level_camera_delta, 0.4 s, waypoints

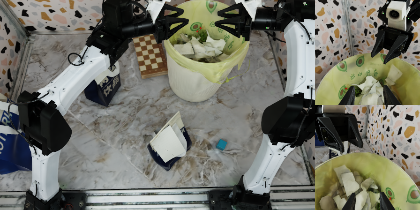R 178 494 500, -90 29 33, 30 -13 94, 34. L 65 484 497, 95 5 30, 30 -2 -95, 38. Camera 843, -1 91 42, 100 1 0

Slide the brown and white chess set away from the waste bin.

R490477420482527485501 L418520454512486523502
